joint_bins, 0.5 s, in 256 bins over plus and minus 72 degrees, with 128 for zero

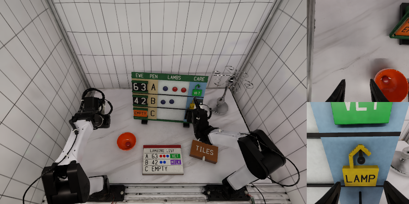R joints 27 90 39 29 31 12, 415 -190 152, 93 -10 -34, -10 -99 1, 71. L joints 6 73 60 -47 3 5, 316 327 175, 50 -1 -87, -1 -100 0, 39. Camera -142 57 885, 65 0 -76, 0 -100 -1

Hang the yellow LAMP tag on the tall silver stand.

128 128 128 127 128 128 196 128 128 128 128 128 128 103
